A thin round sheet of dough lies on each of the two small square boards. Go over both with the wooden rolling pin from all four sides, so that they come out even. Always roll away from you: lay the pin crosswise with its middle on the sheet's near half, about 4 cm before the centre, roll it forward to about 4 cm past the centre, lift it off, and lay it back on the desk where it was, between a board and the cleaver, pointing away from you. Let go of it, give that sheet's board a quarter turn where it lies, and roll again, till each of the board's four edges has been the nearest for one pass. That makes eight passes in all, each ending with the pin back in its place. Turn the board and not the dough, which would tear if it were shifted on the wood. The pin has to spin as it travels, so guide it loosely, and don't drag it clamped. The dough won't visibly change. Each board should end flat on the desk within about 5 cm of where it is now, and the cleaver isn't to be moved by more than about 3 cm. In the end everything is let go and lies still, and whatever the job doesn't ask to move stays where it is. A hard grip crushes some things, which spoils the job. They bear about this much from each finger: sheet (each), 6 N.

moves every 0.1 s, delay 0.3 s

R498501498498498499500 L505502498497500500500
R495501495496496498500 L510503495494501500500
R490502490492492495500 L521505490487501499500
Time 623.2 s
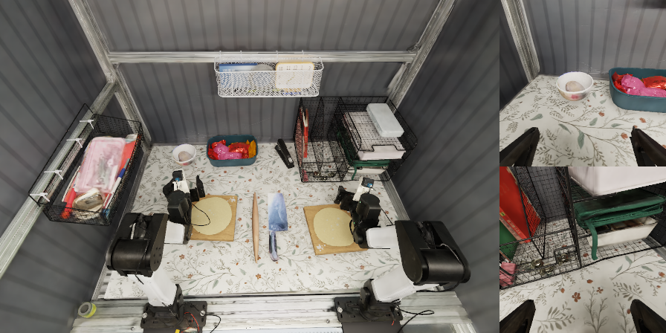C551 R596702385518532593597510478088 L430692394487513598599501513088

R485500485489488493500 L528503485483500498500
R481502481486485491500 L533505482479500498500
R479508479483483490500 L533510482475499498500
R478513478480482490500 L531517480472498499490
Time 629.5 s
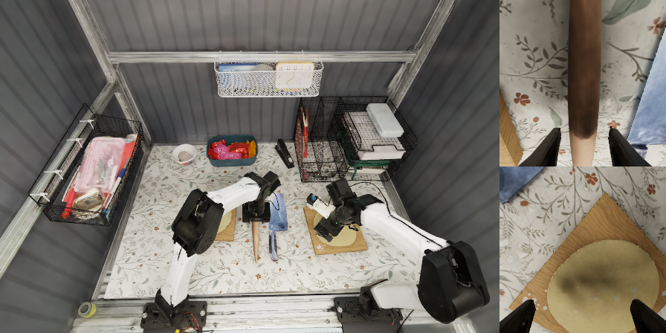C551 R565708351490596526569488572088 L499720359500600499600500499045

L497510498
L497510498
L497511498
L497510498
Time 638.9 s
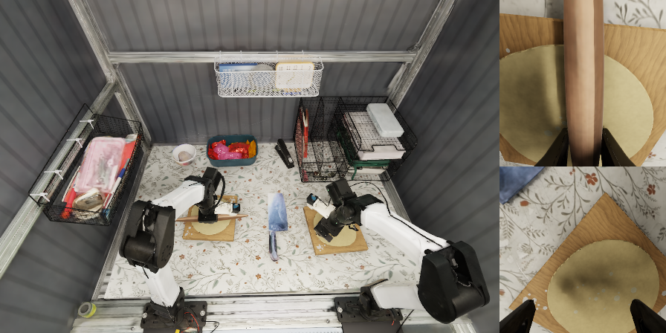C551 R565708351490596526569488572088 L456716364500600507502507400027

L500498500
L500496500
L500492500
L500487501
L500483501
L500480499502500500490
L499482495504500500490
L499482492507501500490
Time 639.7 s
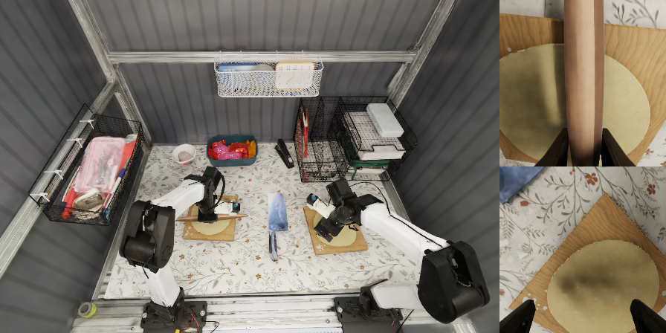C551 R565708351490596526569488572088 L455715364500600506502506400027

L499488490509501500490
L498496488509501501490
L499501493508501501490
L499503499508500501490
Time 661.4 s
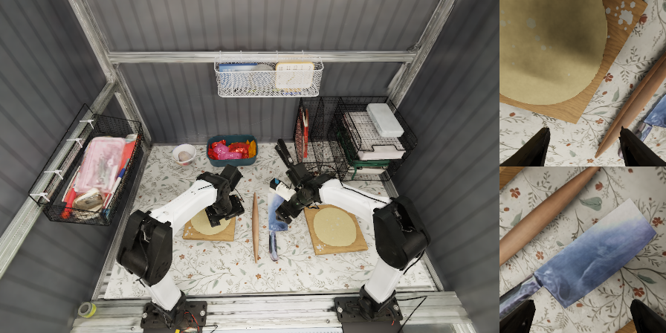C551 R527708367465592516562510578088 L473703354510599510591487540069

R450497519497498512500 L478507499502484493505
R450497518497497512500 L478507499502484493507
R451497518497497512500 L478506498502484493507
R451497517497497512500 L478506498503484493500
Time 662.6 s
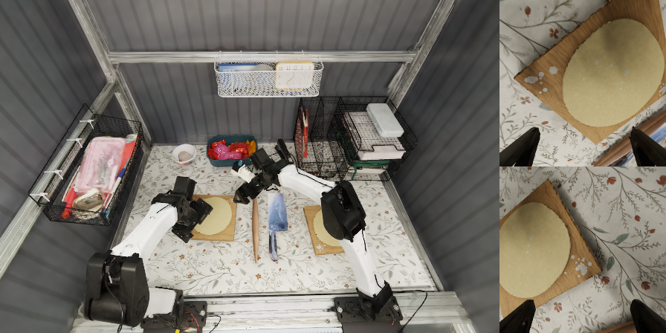C551 R484708385438578508550531581088 L448705350514596526559471576087

R482503502497498504500 L495509503502494496500
R485504501497498504500 L496509502502495496500
R487504500497498503500 L497510501501496496500
R487505500497498503500 L497510501501496496500
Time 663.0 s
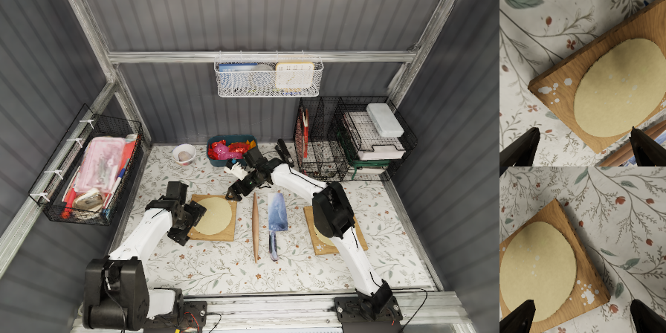C551 R477709388434575505547536581088 L444708350514595529551468580087

R487505501497499503500 L497510501501496497500
R487506501497499503500 L497510500501496497500
R488505500497499503500 L497509500501497497500
R491505499498498502500 L499507501501497497500
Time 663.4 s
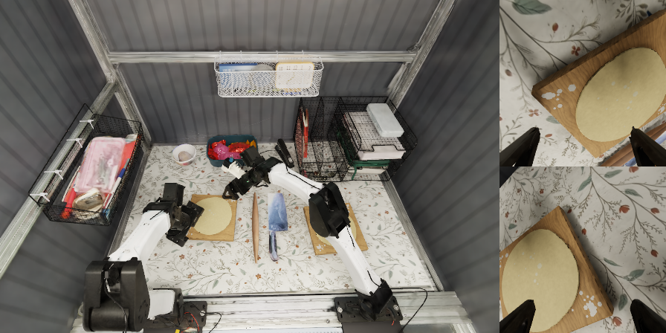C551 R474709389432573504545538581088 L442709350515594530548466581087

R494505498498499502500 L501507501500498497500
R495504498 L502507501
R495504498 L502507500
R495504498 L502507500
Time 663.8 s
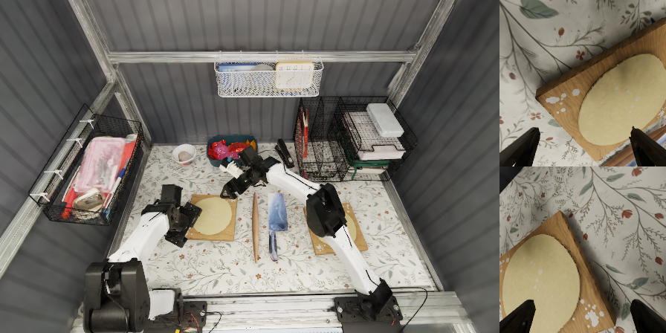C551 R472709389431572504545539580088 L441710350514594531545466582087

R496504499 L501506500
R496504500 L501505500
R497502501 L500504500
R498499502 L500504499
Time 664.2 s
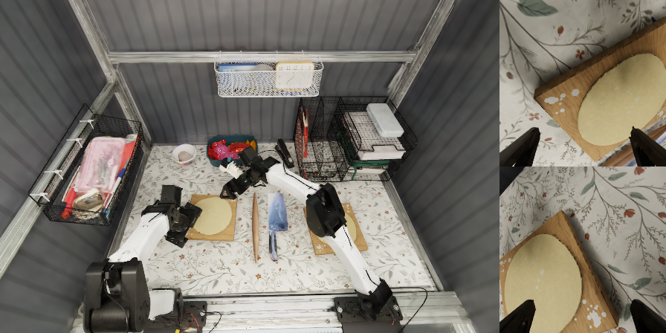C551 R471710389430572502544540580088 L441710350516594532544465582087

R499496502 L500503499
R499496502
R500497501
R500497501
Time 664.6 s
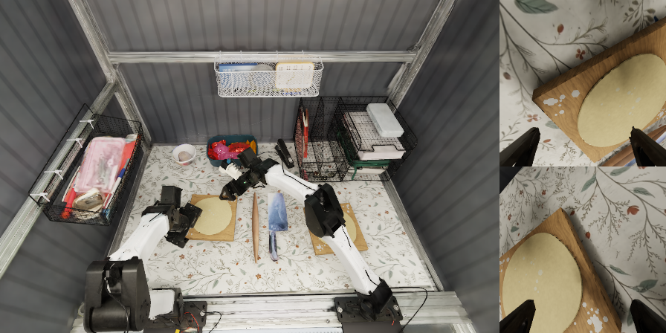C551 R471711388430572501544541580088 L441711350516593532544464583087

hold
hold
hold
hold
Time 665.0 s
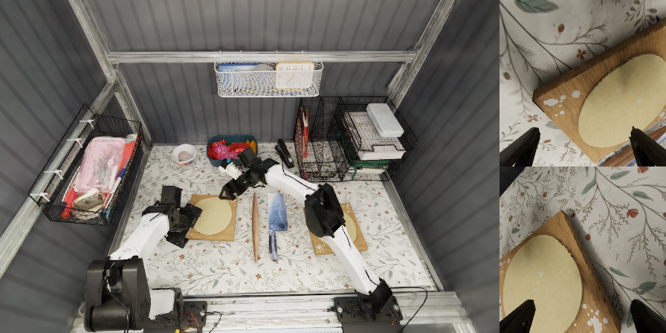C551 R470711389430571502544541580088 L441711350516593532543464583087

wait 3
R500502499 L500503500
R499506498 L500507500
R499510496500500499500 L500510499
R499514494 L500512500
R499518492 L500511502
R500518493499500497500 L500510503
R499515495 L500509504
R500516496 L500509503
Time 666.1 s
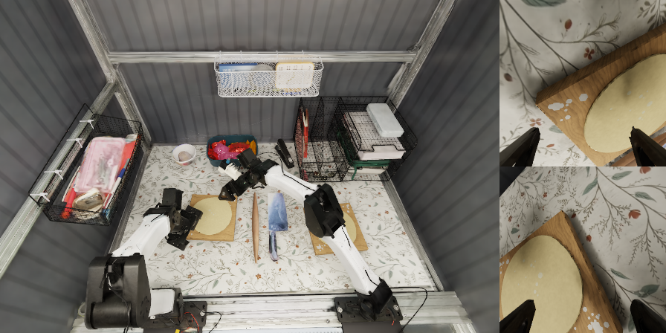C551 R470712388429571502543541580088 L442715349516594530543466583087

R501517496 L500507504
R503517493498501496500 L499503507503501501500
R502512491497500496500 L499499512504501501500
R502510488496500496500 L499497514504501501500
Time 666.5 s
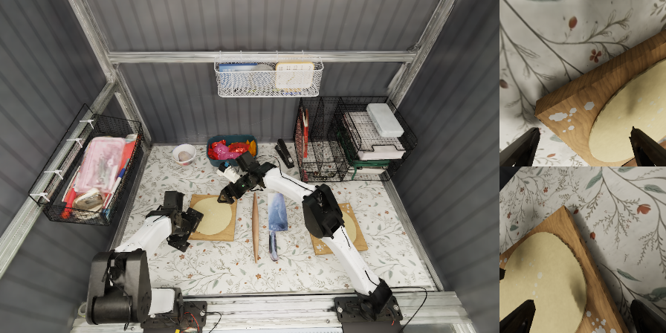C551 R468715387429571501542541581088 L442718348516594530543466583087

R503510486494499495500 L499495516504501500500
R504510484493499495500 L500493519505501500500
R504509485494499496500 L500490520506501501500
R504509484494500494500 L498490520506501501500
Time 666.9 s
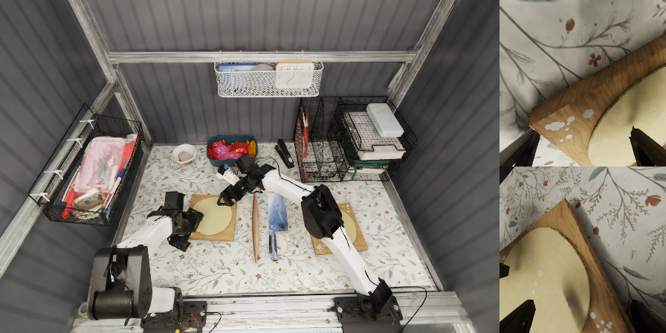C551 R468716385430572499542542580088 L442720350516594530543466583087

R505510481493501492500 L496489519506502501500
R507511478492501490500 L496489522507503501500
R508511475491502489500 L494487524508504501500
R508511473491502488500 L494486526510505501500
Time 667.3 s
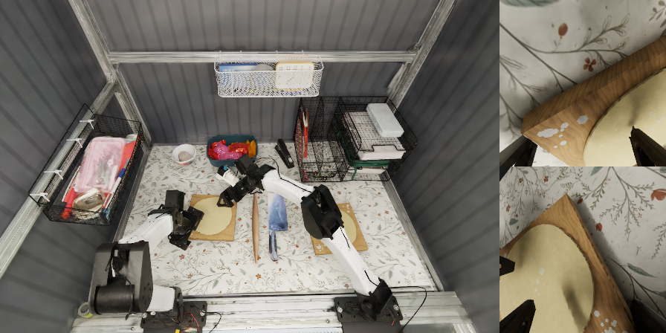C551 R468716384431572498542542580088 L441720351516594530543466583087

R508511470490502488500 L494485528511505501500
R509511469489502487500 L494485529511505502500
R510511467488502487500 L494485531511506502500
R511511466488503487500 L494485531512506502500
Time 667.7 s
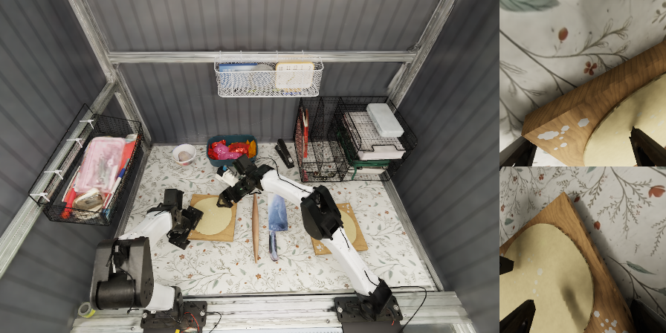C551 R468716383434575500546540579088 L441720351518594528544467584088

R511511466488503488500 L494485531512506502500
R511511465488503488500 L494485531512506502500
R512511464488502488500 L494485532512506502500
R512511463488502487500 L495485532512506502500
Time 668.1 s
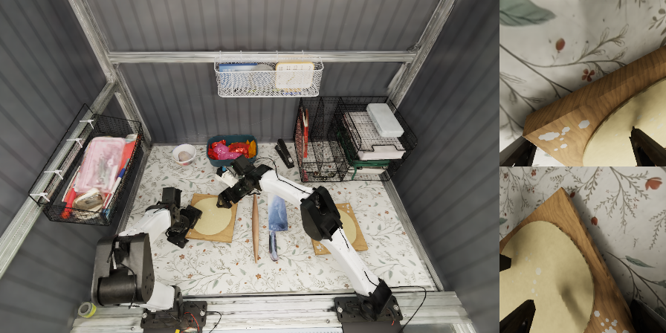C551 R469717382437578502551539577088 L439720352518594527546467583088

R512511462488502487500 L495485532512506501500
R511511462488502488500 L496485532512507501500
R511511461487502488500 L496485532512507501500
R511510461487502489500 L497485532513507501500
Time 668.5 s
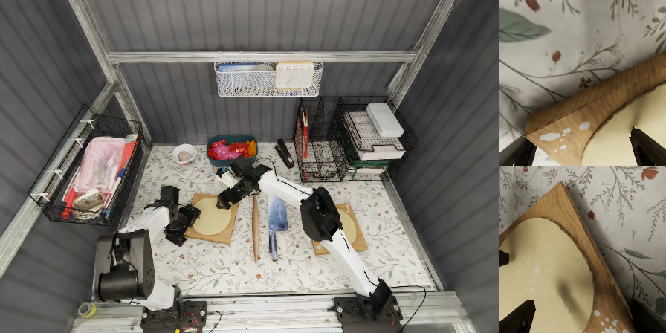C551 R469717381441581504556537574088 L438720354519595526548468582088

R510510461487502490500 L498486532513507500500
R510510460487502490500 L498486532513507500500
R510510460486502491500 L498486533512507500500
R509510460486501491500 L499487533512507500500
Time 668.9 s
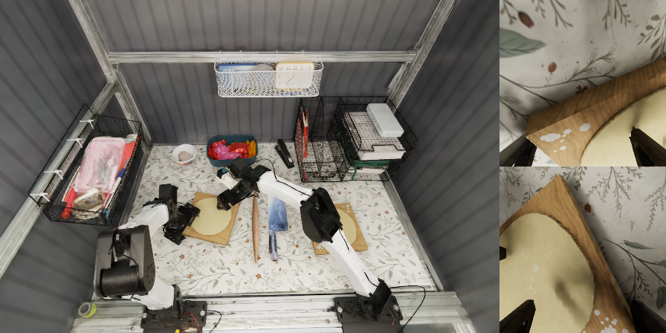C551 R470717380445583505560536571088 L437721355519595526550468580088

R508510460486501492500 L499487533513507500500
R508509460487501492500 L500487533513507500500
R507509459487501492500 L499487533513507500500
R506509460487500492500 L500488534513507500500
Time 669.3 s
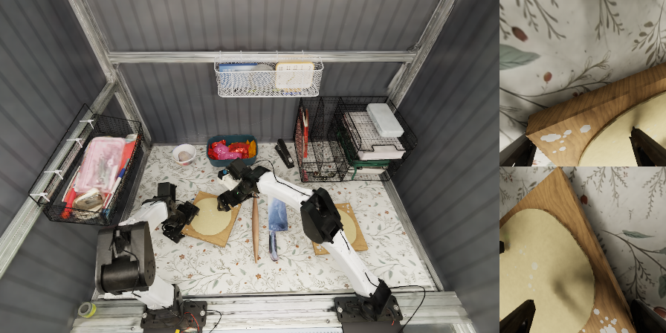C551 R471717378448585505564536568088 L436721356520595525553468579088

R505508460487500493500 L500488534513507500500
R504507461487500494500 L501488534514507501500
R504507460487500494500 L501488534514507501500
R504507460488500494500 L500488535514507500500
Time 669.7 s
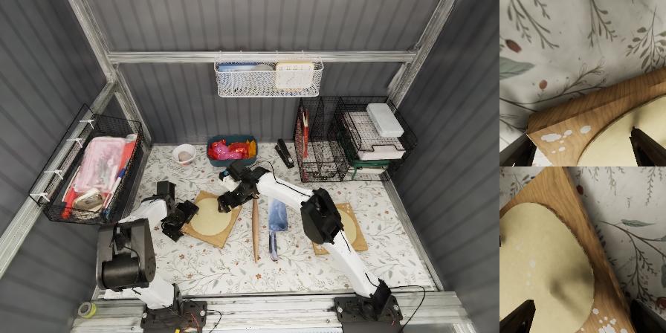C551 R472718377450587504568536564088 L435721358520595524555468578088

R503507459488500494500 L500489536514507500500
R502506459488500495500 L501489536514507500500
R501505460488500495500 L502489535513508500500
R501504461488500496500 L502490534513508500500
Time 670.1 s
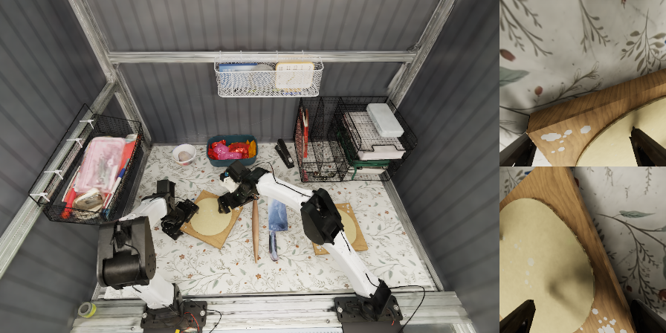C551 R473718375452588504571536561088 L434721359520595524557468576088

R500503462488500497500 L502490534513508500500
R500503462489500497500 L503490534513508500500
R499502462489499497500 L503490534513507500500
R498501462489499497500 L504491533513507499500
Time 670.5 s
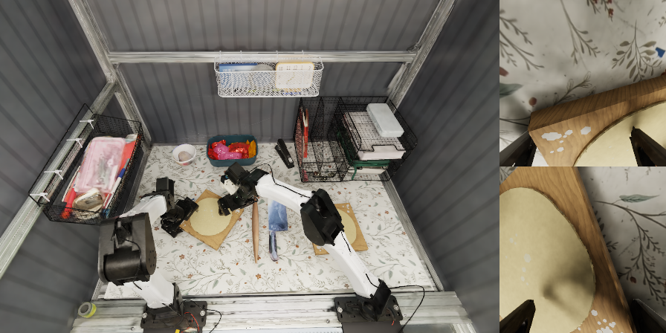C551 R474720373455589503574535557088 L433721361520595525559468574088

R497500464490499498500 L504491532513507499500
R497500464490500498500 L505491532512508499500
R497500464490500498500 L505492533512508499500
R499500469491499499500 L504492529511507499500
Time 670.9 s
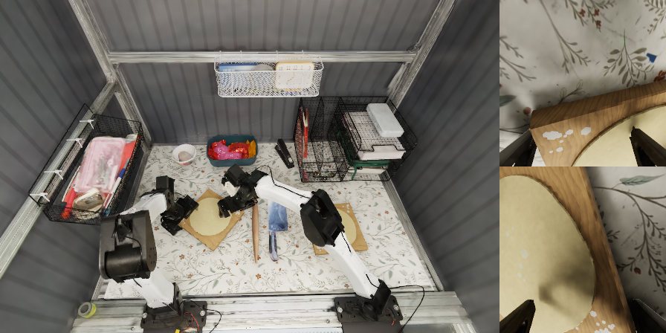C551 R475720371457590502577535554088 L433721364520595526562468572088

R501499474493498499500 L503492524510506499500
R502498479494497499500 L502492521509505499500
R504498483494497499500 L501493519509505499500
R506497485495497498500 L501493517508505499500
